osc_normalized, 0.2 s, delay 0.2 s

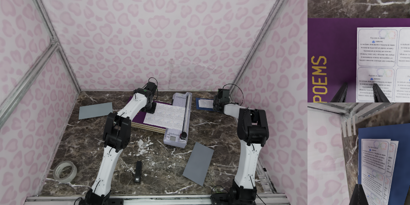R 590 -399 61, 72 -28 -63, -64 8 -76, 1. L 508 83 78, 33 -8 -94, -28 -96 -2, 41. Camera -112 101 889, 65 -5 -76, -5 -100 3

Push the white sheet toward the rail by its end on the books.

[0.002, 0.000, 0.002, 0.000, 0.000, 0.000, 1.00, 0.002, -0.002, -0.001, 0.000, 0.000, 0.000, 0.11]
